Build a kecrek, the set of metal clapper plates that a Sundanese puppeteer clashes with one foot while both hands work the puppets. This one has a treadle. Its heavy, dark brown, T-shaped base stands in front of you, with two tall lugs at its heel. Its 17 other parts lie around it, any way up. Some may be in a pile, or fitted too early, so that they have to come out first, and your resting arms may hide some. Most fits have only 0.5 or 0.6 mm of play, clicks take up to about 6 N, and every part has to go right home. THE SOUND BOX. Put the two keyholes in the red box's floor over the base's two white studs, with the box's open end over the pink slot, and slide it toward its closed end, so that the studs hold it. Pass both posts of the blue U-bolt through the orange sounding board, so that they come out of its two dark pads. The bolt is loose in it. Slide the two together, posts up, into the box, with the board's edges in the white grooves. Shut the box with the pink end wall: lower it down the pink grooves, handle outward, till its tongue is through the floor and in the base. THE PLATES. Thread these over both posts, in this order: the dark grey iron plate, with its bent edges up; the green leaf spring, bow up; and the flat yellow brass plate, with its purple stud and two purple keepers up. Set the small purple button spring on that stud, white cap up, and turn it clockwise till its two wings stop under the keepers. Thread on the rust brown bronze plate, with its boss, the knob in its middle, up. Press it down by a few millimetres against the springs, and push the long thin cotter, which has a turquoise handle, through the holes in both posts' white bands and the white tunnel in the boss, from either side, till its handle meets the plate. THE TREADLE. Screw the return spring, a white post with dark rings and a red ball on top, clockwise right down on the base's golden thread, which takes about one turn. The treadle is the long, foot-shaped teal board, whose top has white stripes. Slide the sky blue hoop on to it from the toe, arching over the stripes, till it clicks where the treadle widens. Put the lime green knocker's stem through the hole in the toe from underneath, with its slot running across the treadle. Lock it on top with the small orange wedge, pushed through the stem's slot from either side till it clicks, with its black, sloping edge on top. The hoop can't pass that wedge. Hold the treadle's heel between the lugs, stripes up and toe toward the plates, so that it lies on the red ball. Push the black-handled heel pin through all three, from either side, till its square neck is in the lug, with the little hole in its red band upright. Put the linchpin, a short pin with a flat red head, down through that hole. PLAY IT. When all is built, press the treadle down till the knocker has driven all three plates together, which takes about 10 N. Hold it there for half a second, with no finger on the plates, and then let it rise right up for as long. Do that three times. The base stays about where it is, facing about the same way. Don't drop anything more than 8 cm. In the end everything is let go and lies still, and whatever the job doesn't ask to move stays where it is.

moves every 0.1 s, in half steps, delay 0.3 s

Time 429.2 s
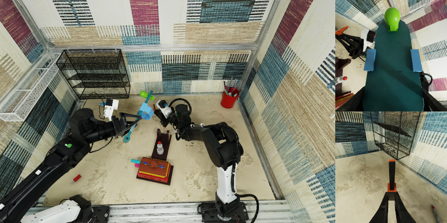C550 R476673398421516559558491581011 L467629347588515546532410469078

R478390430536472541490
R491386435531478534490
R501388443525482529490
R503396453520488522490
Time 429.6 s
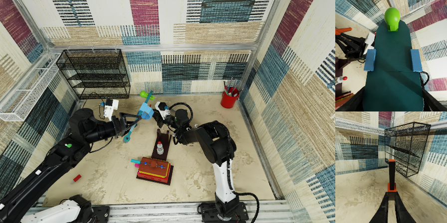C550 R469664391413492548548491587011 L467629347588515546532410469078

R506394461517492520490
R508398468516494516490
R509406474513496513490
R508420478508498512490
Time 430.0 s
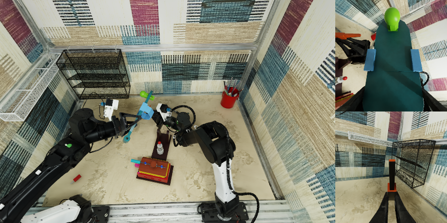C550 R469657385410481540542488590011 L467629347588515546532410469078

R510430482505498509490
R510438485504500508490
R509440486504500508490
R509440486504500508490
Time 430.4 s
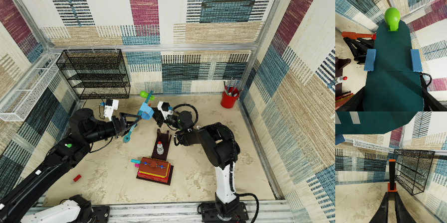C550 R469650383410477537541485590011 L467629347588515546532410469078

R507444488504500508490
R506448490502500507490
R505454491502500507490
R505454491502500507490
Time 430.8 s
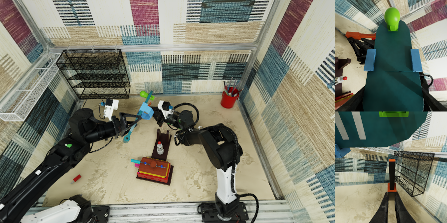C550 R470647382410476537541485590011 L467629347588515546532410469078

R505454491504500508490
R505454491504500508490
R504458493504500508490
R503472497503500505490
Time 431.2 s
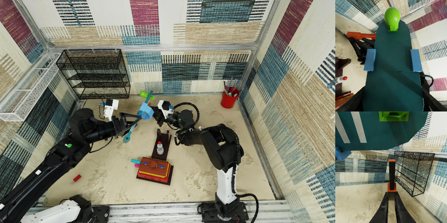C550 R470646381410477537541486590011 L467629347588515546532410469078

R502486501
R500492503
R500492503
R500492503
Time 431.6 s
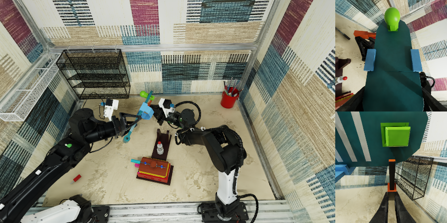C550 R471642380410474536540486590011 L467629347588515546532410469078

R500492503
R500492503
R500494503
hold
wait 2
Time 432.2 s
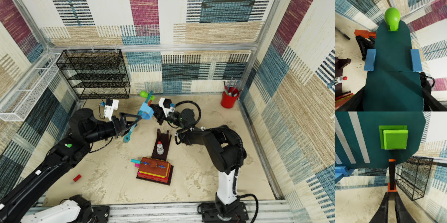C550 R471641380411474536541486590011 L467629347588515546532410469078

hold
R499502502496500492490
R497502500494500482490
R496500499494498482490
R497496497497498487490
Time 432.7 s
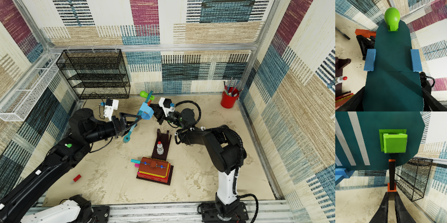C550 R471641380411473536541486590011 L467629347588515546532410469078

R495506496499496492490
R492514494498496493490
R497512495499496494490
R501510496499498494490
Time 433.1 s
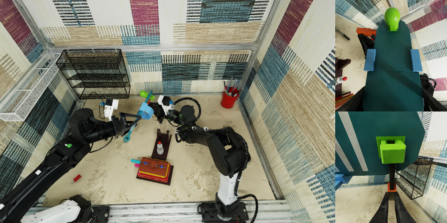C550 R471639381410478537541486590011 L467628347588515546532411469078

R501510498499498494490
R500510497499496494490
R497508495499496494490
R494506492501496496490
R495506493
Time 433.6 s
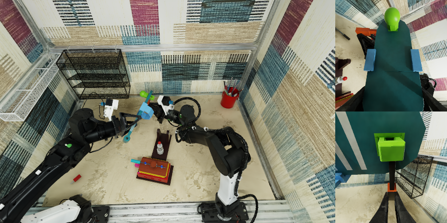C550 R471640381410479537541486590011 L467628347588515546532411469078

R498504496
R500504497
R498504496
R497504495
R497504495
R497504495
R498502496
R498502496
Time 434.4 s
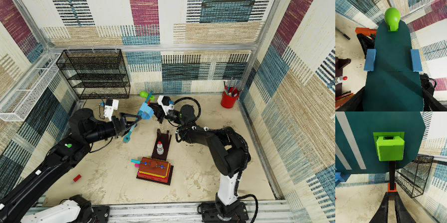C550 R471640381409480537540486591011 L467629347588516546532410469078

hold
hold
hold
R504500501
